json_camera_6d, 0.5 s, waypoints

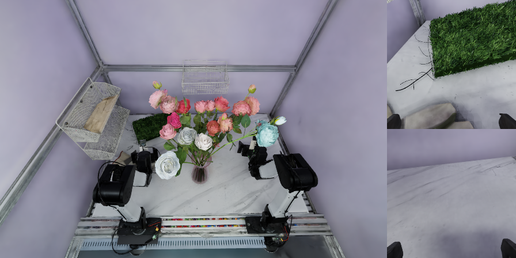R 338 90 985, 1 -53 85, 99 10 5, 93. L -293 129 947, -30 -45 84, 95 -12 28, 94. Camera 888, 1 -63 -78
{"right": {"position": [0.338, 0.090, 0.985], "rotation": [0.109, -0.840, -0.531, 0.994, 0.098, 0.049], "gripper": 0.093}, "left": {"position": [-0.293, 0.129, 0.947], "rotation": [0.028, -0.887, -0.460, 0.952, -0.117, 0.283], "gripper": 0.094}}

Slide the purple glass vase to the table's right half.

{"right": {"position": [0.284, 0.119, 0.932], "rotation": [0.001, -0.831, -0.556, 1.000, 0.011, -0.014], "gripper": 0.093}, "left": {"position": [-0.293, 0.129, 0.947], "rotation": [0.028, -0.887, -0.460, 0.952, -0.117, 0.283], "gripper": 0.094}}
